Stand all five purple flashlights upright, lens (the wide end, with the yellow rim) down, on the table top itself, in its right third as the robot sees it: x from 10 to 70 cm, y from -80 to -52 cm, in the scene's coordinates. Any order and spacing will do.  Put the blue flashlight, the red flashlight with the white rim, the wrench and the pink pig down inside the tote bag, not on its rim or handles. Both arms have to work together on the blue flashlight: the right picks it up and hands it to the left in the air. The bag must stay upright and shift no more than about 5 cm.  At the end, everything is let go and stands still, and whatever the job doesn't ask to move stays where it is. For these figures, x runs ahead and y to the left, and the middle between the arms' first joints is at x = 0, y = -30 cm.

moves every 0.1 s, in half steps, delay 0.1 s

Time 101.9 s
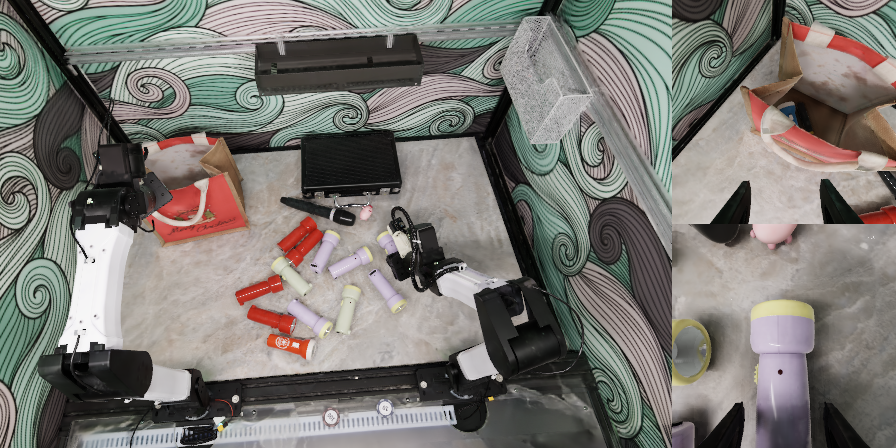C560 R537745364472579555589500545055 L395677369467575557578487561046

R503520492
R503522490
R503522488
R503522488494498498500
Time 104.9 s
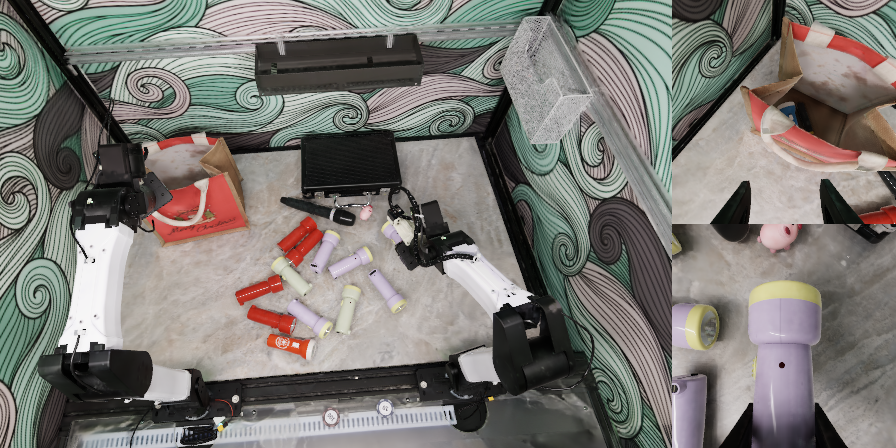C560 R542730363483588544581487557036 L395677369467575557578487561046

R556488472473478452490
R556486472475478450490
R556486470475476450490
R556484472475476452490
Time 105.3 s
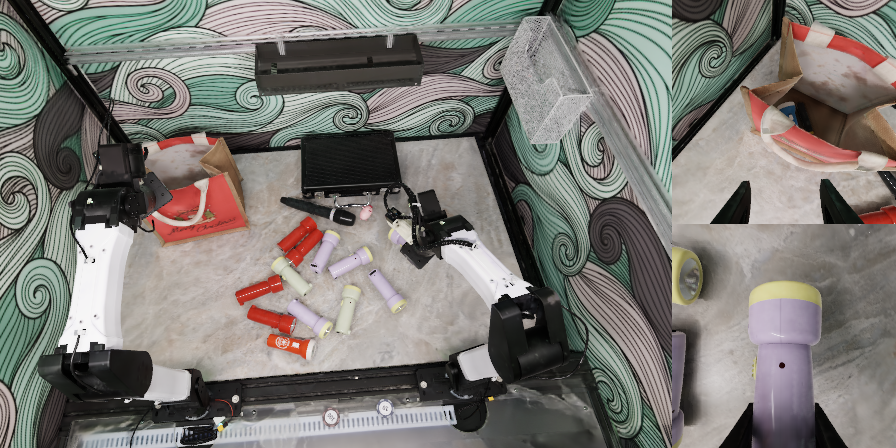C560 R548729360498595532570478568036 L395677369467575557578487561046

R556482474475476452490
R554480474475476452490
R556480474473476450490
R556478474473476450490
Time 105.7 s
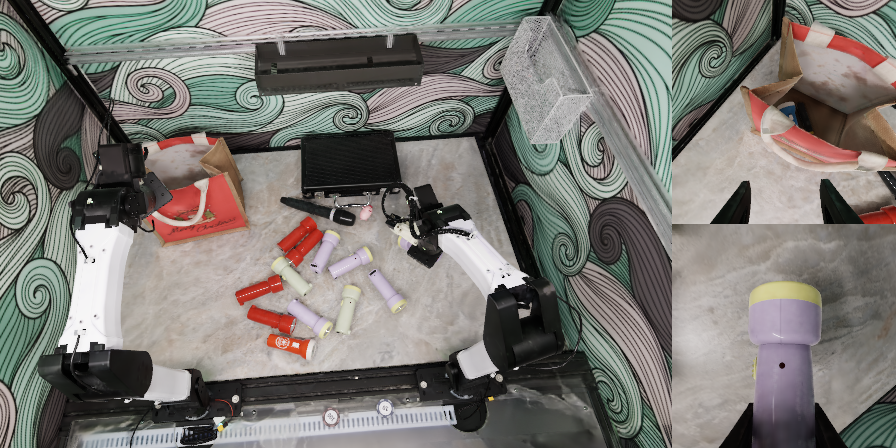C560 R555728358514596523557473577036 L395677369467575557578487561046

R556478474473474450490
R554476472473474450490
R554474472471474450490
R554472476471474450490
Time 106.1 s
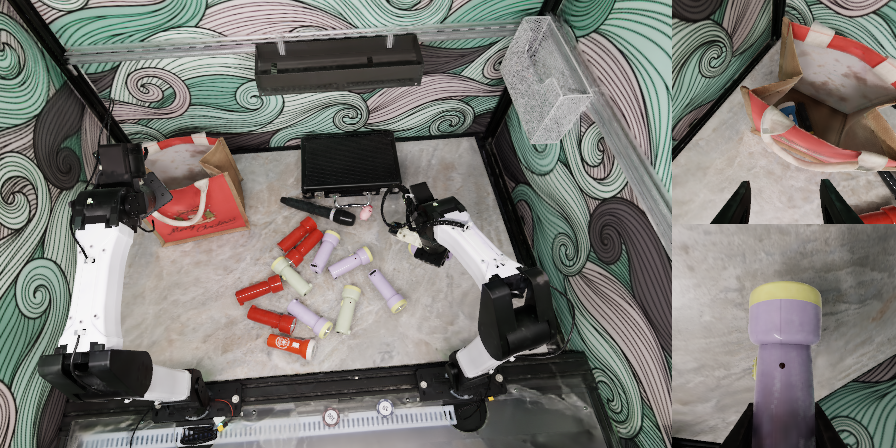C560 R561726356532594516542471586036 L395677369467575557578487561046

R556472476471474450490
R554470476471474450490
R554470476472474448490
R554470478470472448490
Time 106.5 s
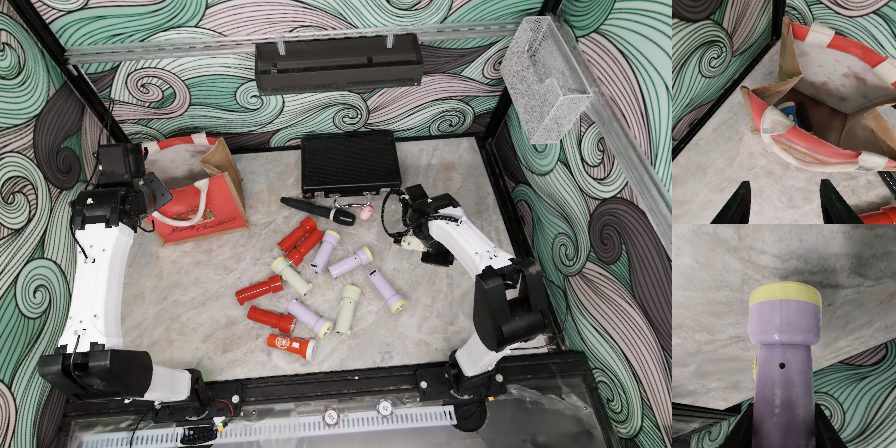C560 R568725355548587510527475593036 L395677369467575557578487561046

R554468478470472448490
R554470478470472448490
R554472476468474446490
R554484474466474445490
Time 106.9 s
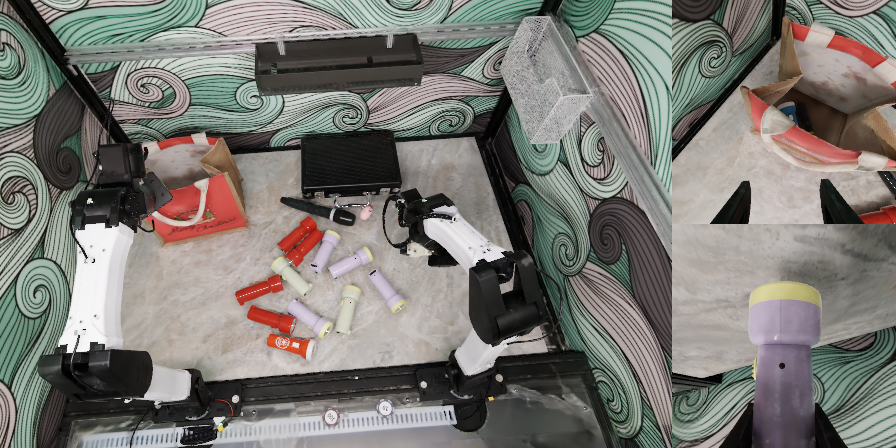C560 R573724354563578508512481597036 L395677369467575557578487561046

R556490472464474443490
R546502475469476452490
R533506482477480462490
R523508492484484471490
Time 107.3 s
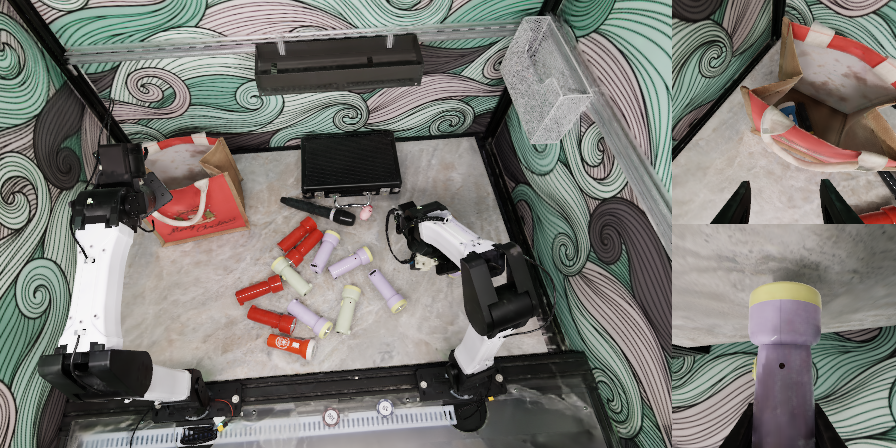C560 R579727351576565505500493600036 L395677369467575557578487561046

R516502497488488477490
R512500497491490481490
R510500497491492483490
R511500493491494485490
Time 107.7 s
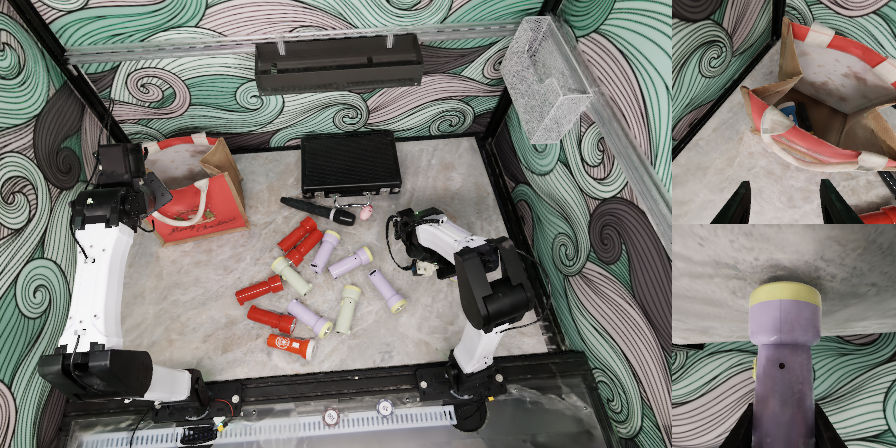C560 R581730351579562506497495600036 L395677369467575557578487561046

R509498493491494485490
R509500491491494487490
R509506489491494487490
R507508488491496489490
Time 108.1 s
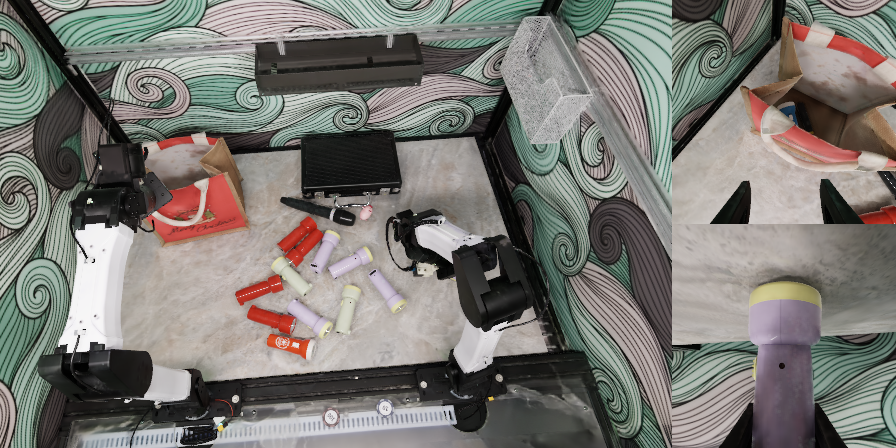C560 R581731351580560507496495600036 L395677369467575557578487561046

R505508488491496491490
R503508488488498493490
R501508486490498495490
R501508486490498497490
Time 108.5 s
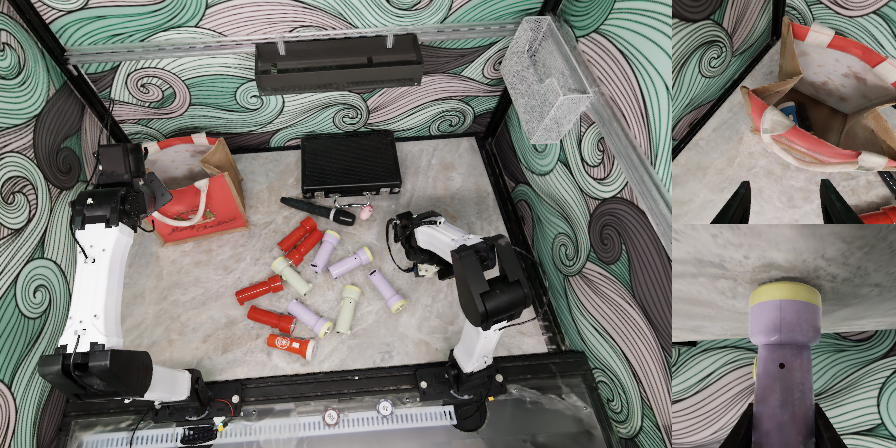C560 R582731352582557508494495600036 L395677369467575557578487561046

R501508486490500497490
R501508486490500497490
R501508486490500499490
R501506486492500499490
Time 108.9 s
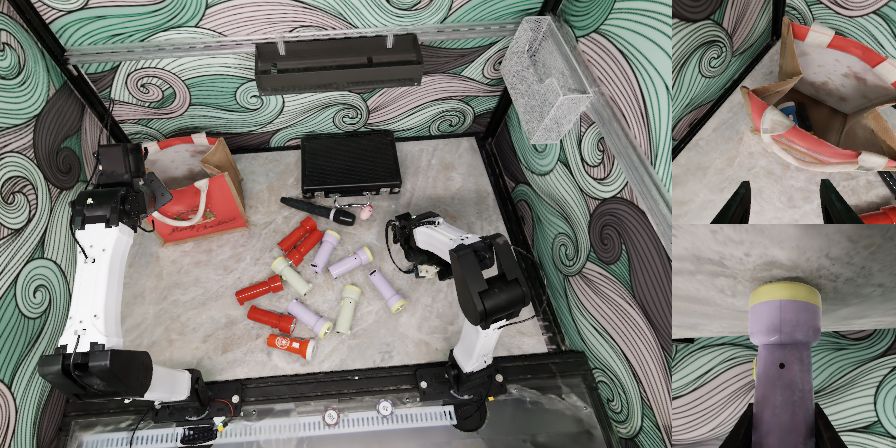C560 R582731352583555509493496600036 L395677369467575557578487561046

R501506486492502501490
R501506488492502501490
R501506488494502502490
R501506488494502502490
R501506488494502504490
R499506490494502504490
R499506490494502504490
R499506490494502504490
R499506490496502504490
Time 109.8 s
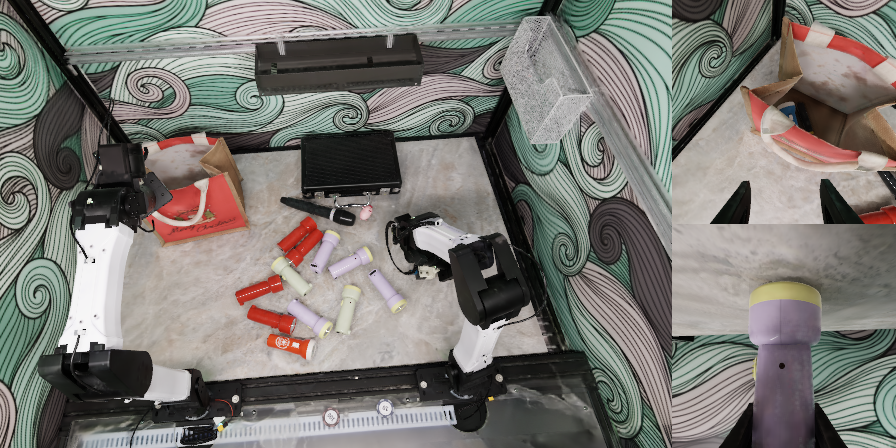C560 R582731351583555508492497600036 L395677369467575557578487561046

R499506492
R498506494
R498506496
R496504498
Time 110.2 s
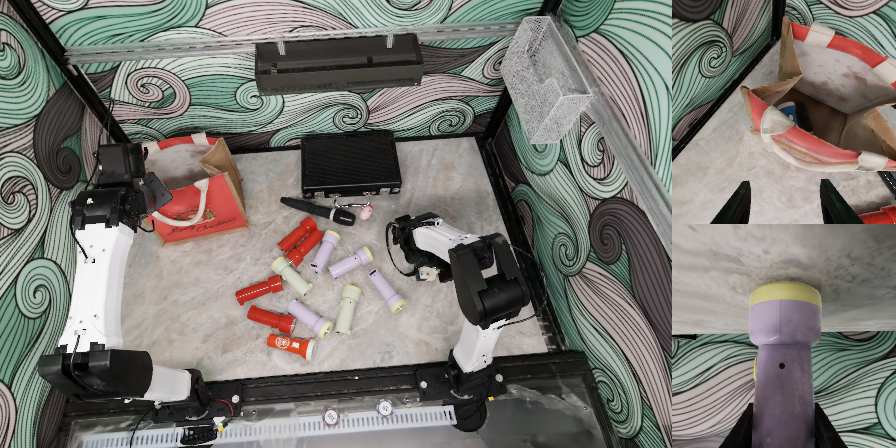C560 R582731350583555507492498600036 L395677369467575557578487561046

R496504500
R496504500
R496504498
R496504500
R496504500
R498504500
R498504500
R496504500
R496504500500500502526
R496504500500500502526
R498504500500502502522
R503482516508496495500
R506474523511494491500
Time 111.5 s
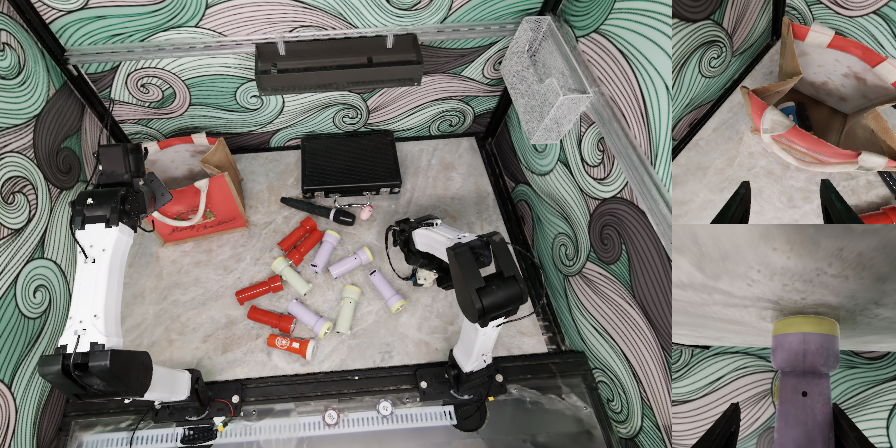C560 R581735347580560501496504600060 L395677369467575557578487561046

R506474523511494489500
R495464520511494491500
R481456517509496491500
R461446507507498492500
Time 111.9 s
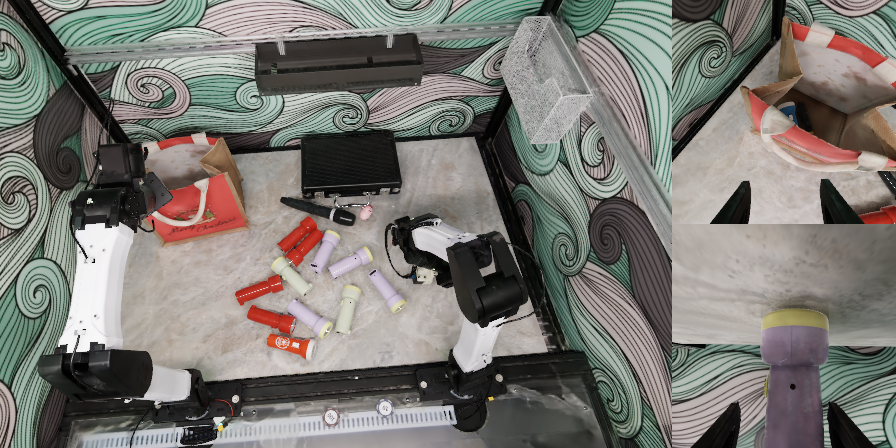C560 R580734349580559504495501600060 L395677369467575557578487561046

R450440495503498492500
R443446486496500496500
R441452478492502497500
R435466479488500505500
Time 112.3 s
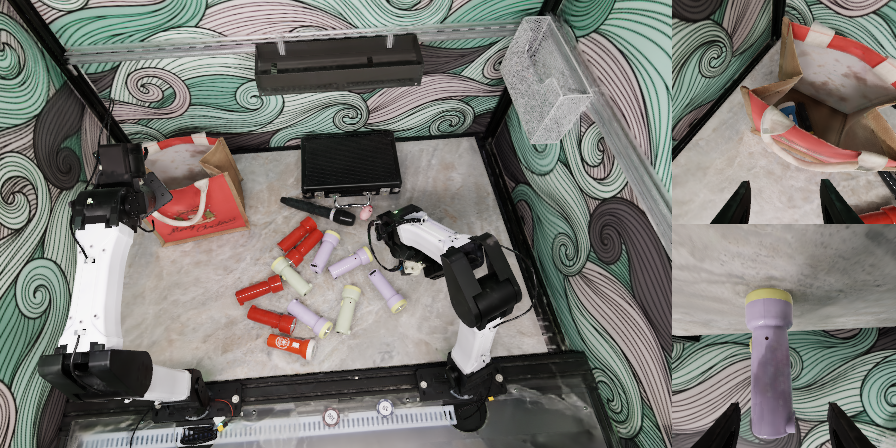C560 R570725352580559510491495599060 L395677369467575557578487561046

R431478479485498511500
R427490483483496517500
R425500487483494521500
R422508491482492525500
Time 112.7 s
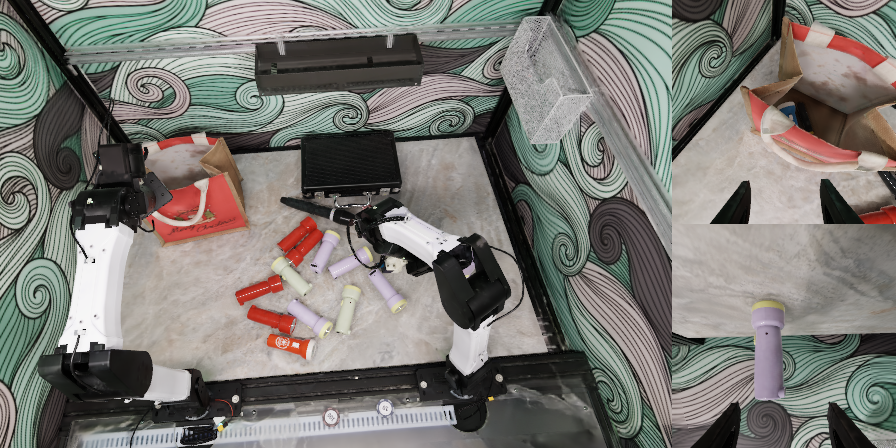C560 R558721352574566512487496599060 L395677369467575557578487561046

R420512492480488527500
R418516494478486529500
R416520498478484531500
R414524500480482533500
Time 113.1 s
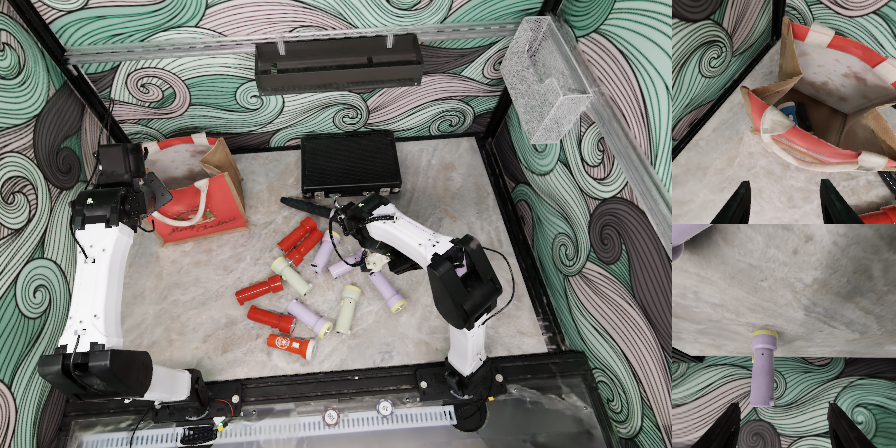C560 R545722353563577512482499598060 L395677369467575557578487561046

R412526504482482535500
R407526506484482535495
R403528507483482537495
R403528509485480537500
